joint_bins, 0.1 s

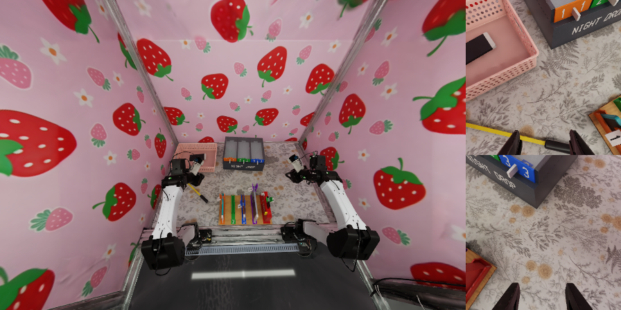R joints -5 66 60 -51 -22 -30, 290 -275 204, 56 32 -76, 50 -87 0, 45. L joints 6 64 60 -51 22 29, 288 274 209, 57 -32 -76, -50 -87 -1, 46. Camera -119 87 893, 63 -2 -77, -3 -100 0

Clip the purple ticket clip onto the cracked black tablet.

done
